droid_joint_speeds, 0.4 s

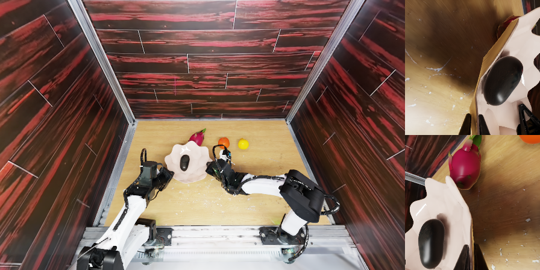R joints 52 98 48 18 19 67, 318 27 110, 73 43 -52, -8 -71 -70, 4. L joints -7 52 25 -18 18 -61, 262 218 116, 63 -39 -67, 44 -53 72, 5. Camera -112 64 897, 63 0 -78, -1 -100 0

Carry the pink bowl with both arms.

[0.14, -0.52, -0.51, -0.05, 0.20, 0.13, 1.00, -0.77, -0.29, -0.09, -0.14, -0.50, -0.47, 1.00]
